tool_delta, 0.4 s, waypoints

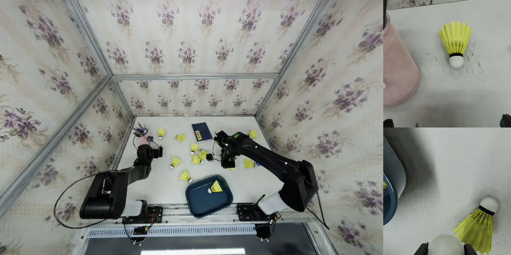R 199 677 291, 2 100 -1, 10 1 100, 28. L -255 713 433, -4 47 88, 100 9 -1, 89. Camera 791, 1 76 65, 100 -1 0

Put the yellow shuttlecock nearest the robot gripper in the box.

R541359488499501471488 L500500500
